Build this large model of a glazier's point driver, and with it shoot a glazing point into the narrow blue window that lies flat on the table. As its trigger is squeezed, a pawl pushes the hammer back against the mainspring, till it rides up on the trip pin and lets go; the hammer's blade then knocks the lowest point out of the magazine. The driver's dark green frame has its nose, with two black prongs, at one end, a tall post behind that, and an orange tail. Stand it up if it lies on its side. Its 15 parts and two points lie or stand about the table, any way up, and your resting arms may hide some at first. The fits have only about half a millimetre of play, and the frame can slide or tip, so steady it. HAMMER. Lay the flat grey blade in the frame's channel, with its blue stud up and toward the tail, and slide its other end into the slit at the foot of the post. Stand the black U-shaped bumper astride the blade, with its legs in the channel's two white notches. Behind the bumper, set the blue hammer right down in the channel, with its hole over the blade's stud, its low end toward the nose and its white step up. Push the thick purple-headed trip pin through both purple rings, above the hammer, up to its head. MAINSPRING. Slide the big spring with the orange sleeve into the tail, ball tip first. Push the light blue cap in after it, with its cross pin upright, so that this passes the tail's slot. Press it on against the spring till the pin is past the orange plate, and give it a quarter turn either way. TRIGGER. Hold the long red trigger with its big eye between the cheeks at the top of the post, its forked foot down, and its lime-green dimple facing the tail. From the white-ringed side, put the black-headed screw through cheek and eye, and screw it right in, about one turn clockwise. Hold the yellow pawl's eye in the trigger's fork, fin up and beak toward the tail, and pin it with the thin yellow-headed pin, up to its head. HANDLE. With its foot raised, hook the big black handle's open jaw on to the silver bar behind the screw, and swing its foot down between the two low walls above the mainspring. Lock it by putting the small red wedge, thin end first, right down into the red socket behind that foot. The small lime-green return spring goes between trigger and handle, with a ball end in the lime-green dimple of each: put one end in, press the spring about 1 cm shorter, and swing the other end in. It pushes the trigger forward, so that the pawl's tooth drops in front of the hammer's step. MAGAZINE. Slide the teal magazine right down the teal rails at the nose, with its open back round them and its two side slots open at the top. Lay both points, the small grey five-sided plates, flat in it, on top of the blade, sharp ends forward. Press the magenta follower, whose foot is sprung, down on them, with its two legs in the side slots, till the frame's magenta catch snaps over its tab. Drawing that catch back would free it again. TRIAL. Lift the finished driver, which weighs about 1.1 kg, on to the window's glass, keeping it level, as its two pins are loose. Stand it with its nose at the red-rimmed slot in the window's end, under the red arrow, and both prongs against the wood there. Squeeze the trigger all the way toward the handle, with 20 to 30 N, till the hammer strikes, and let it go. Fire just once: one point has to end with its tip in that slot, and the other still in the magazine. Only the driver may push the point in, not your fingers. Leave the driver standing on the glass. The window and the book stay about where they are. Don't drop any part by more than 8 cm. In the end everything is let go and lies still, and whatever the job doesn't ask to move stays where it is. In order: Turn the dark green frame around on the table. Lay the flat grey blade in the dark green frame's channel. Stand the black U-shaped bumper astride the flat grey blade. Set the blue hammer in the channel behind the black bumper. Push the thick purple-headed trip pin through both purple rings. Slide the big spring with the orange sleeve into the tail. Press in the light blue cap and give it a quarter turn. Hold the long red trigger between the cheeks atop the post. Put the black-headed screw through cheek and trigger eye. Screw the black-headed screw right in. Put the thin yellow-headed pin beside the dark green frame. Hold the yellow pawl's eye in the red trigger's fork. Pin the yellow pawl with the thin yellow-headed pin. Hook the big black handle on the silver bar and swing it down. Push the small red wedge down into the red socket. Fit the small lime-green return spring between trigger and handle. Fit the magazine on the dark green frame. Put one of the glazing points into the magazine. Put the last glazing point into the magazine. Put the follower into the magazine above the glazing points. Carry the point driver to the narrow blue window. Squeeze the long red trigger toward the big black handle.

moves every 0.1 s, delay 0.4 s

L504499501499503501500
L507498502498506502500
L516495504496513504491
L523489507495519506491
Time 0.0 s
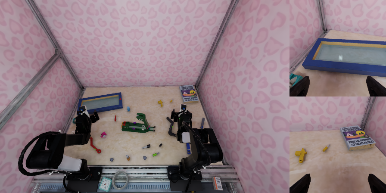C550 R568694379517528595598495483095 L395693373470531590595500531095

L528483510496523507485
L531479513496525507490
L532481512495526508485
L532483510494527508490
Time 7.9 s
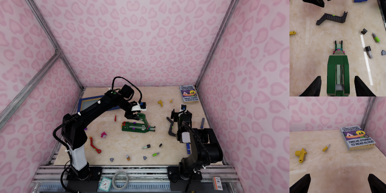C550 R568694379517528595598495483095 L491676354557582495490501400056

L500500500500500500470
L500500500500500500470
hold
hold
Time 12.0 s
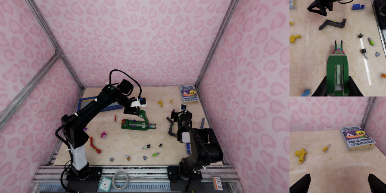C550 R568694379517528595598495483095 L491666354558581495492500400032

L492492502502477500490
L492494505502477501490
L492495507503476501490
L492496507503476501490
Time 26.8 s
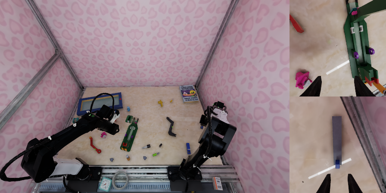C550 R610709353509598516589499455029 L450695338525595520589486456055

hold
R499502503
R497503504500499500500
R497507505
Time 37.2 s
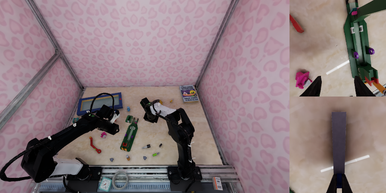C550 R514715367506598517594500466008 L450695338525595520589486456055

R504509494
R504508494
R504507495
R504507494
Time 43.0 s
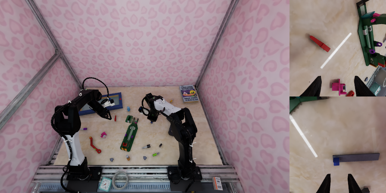C550 R515709366495600508536494593029 L433700363548586480565450443055

R497498499498499504500
R497498499499499503500
R498498500
hold
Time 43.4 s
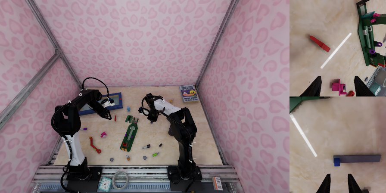C550 R515709366494600507534496594029 L433700363548586480565450443055

hold
hold
hold
hold
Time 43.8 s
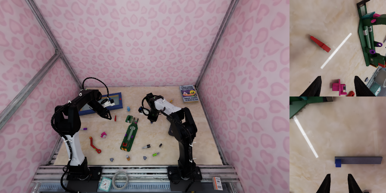C550 R514709366491599506534498594029 L433700363548586480565450443055

R500506500
R500513500
R500518500
R500521498500501500500
R500520498
R500515498
R499512499
R498513498
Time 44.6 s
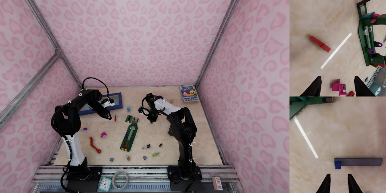C550 R514710366491599506534498594029 L433700363548586480565450443055

R498515497
R498517496499500500500
R498515495
R499511496
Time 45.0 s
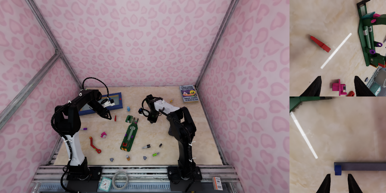C550 R514713366491599506534497594029 L433700363548586480565450443055

R499508496
R499507496
R499507495
R500507495
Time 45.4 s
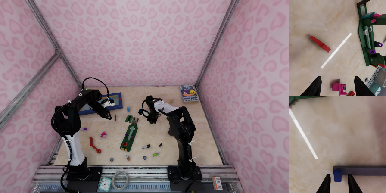C550 R514716366491599506533498594029 L433700363548586480565450443055

R500506496
R500503498
hold
hold
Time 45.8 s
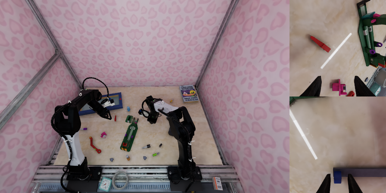C550 R514717366491599506533498594029 L433700363548586480565450443055

hold
hold
R498499500500501500500
R497498502499502500500
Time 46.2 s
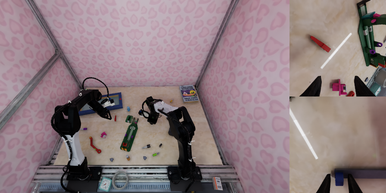C550 R514718366491599506534498594029 L433700363548586480565450443055

R497498502
R497498502
R497496503
R497496503
R497496503
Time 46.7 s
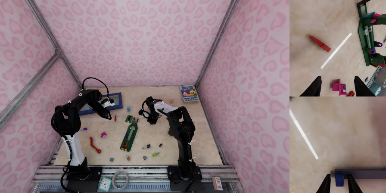C550 R514718366491599505536499593029 L433700363548586480565451443055

R497496503
R497496503
R498496502
R499498501
hold
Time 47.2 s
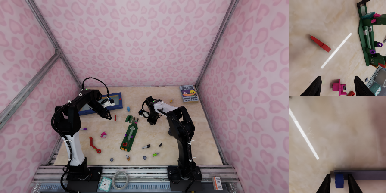C550 R514718366491599505536499593029 L433700363548586480565451443055

hold
hold
hold
R500500500500500500471
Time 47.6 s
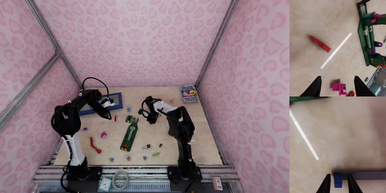C550 R513718367490599505536498593029 L433700363548586480565451443055

R500500500500500500471
R500500500500500500489
R500500501500500500490
R500500500500500500490
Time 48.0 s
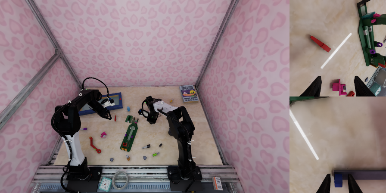C550 R513717366490599505536498593020 L433700363548586480565451443055

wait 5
R500493500
R501487500
R501474493501499500490
R500464487503499500490
R500460475505499500490
R501459466507499500490
R505466460507500499490
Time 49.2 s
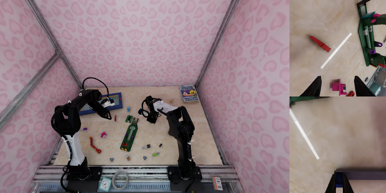C550 R513716366491600504536499593011 L433700363548586480565451443055

R506475458507500498490
R505479460507501497490
R503480461508501497490
R504484476507502498490
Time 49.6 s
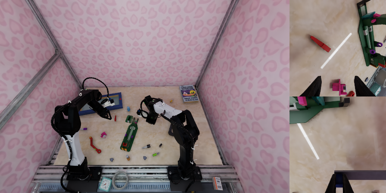C550 R511705357489599508533496594011 L433700363548586480565451443055

R501487476508503498490
R498489473508503498490
R495489466509503498490
R495488475508502499490
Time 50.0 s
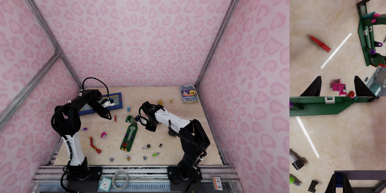C550 R510701344490599511530493595011 L433700363548586480565451443055

R496487478509504499490
R495489476509505499490
R494489469510504498490
R496490476508504499490
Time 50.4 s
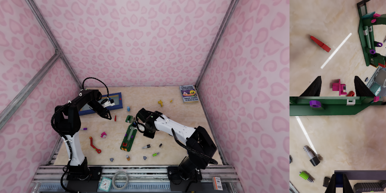C550 R506697331490598516527488595011 L433700363548586480565451443055

R495490479508505499490
R493492479509506498490
R491491479509505498490
R484496492506505496490
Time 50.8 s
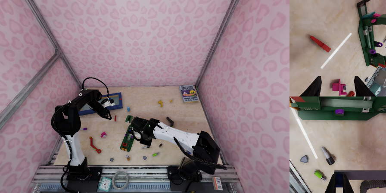C550 R501694320490597521525482595011 L433700363548586480565451443055

R479501512503507495490
R479505523502507494490
R483507523501505494490
R489504521501504495490
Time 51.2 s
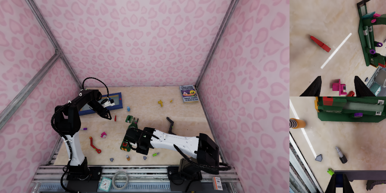C550 R497694311493597523524479595011 L433700363548586480565451443055

R490502520501503496490
R491503518500502496490
R491504517499501496490
R491505516498501495490
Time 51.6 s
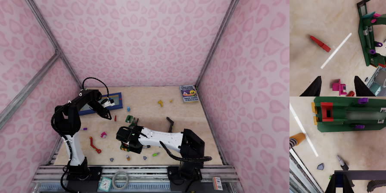C550 R489697316501598521527479594011 L433700363548586480565451443055

R490505515498500495490
R491505514498500495490
R492505514498500495490
R494505513497500495490
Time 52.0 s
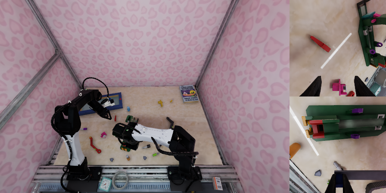C550 R485699320504598520529480594011 L433700363548586480565451443055

R494505514497500494490
R495505513497500494490
R496505512497499494490
R497505512497499494490
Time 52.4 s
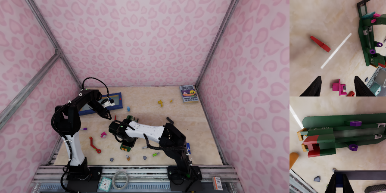C550 R480702324509598516529482594011 L433700363548586480565451443055

R497505512496499493490
R496506513496500493490
R496506512496500493490
R499507510496499494490
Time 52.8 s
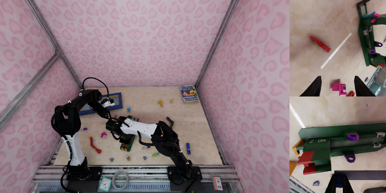C550 R476704327513598513529484594011 L433700363548586480565451443055

R501507508497499495490
R505505506497499496490
R505505506498499497490
R504505506498498499490
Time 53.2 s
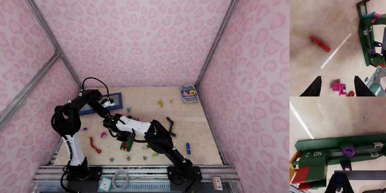C550 R471707331516598509530486595011 L433700363548586480565451443055

R503507506
R502507506
R501509506499498500490
R501510506499498501490
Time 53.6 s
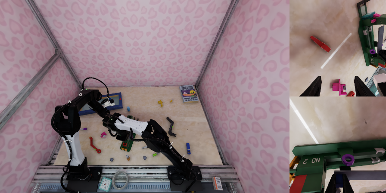C550 R471709332518598507529488595011 L433700363548586480565451443055

R502508506
R504507505
R505505504
R506504504
